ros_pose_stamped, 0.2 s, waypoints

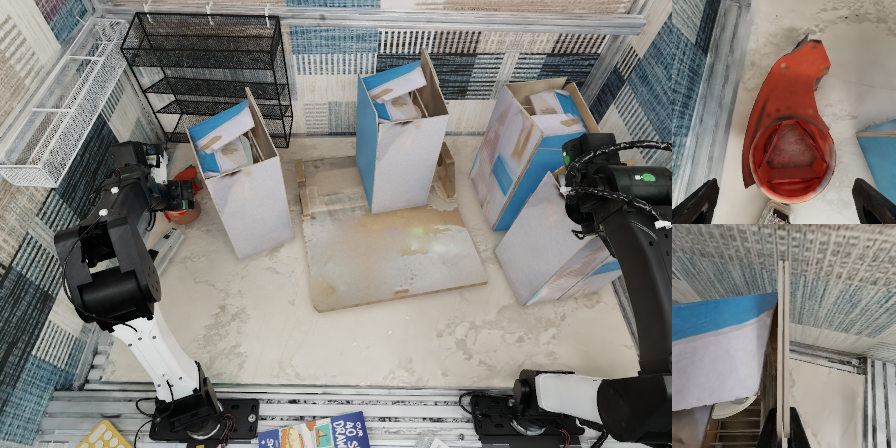R 225 -441 293, 17 -77 -61, -98 -19 -2, 6. L 466 443 94, 57 7 -82, 10 -99 -2, 92. Camera -138 40 861, 56 1 -83, -1 -100 -2
right_pose: {position: {x: 0.2254, y: -0.4412, z: 0.2929}, orientation: {x: 0.690, y: -0.574, z: 0.347, w: 0.271}}
right_gripper: {position: 0.0061}
left_pose: {position: {x: 0.4664, y: 0.4432, z: 0.0943}, orientation: {x: -0.953, y: -0.048, z: -0.299, w: 0.023}}
left_gripper: {position: 0.0917}

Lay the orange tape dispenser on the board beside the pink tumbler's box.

right_pose: {position: {x: 0.2410, y: -0.4338, z: 0.2997}, orientation: {x: 0.679, y: -0.584, z: 0.377, w: 0.237}}
right_gripper: {position: 0.0259}
left_pose: {position: {x: 0.4696, y: 0.4424, z: 0.0742}, orientation: {x: -0.957, y: -0.048, z: -0.284, w: 0.020}}
left_gripper: {position: 0.0930}
